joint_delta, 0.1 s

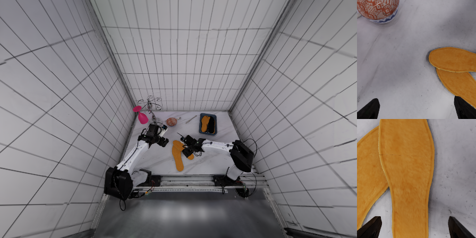R joints 54 97 59 -31 3 10, 223 -12 49, 25 25 -93, 69 -73 -2, 85. L joints -15 67 50 -39 12 17, 281 192 147, 46 -34 -82, -59 -81 1, 93. Camera -130 70 888, 64 -1 -76, -1 -100 0

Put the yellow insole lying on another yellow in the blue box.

R517484485525518512499 L500500500500500500501
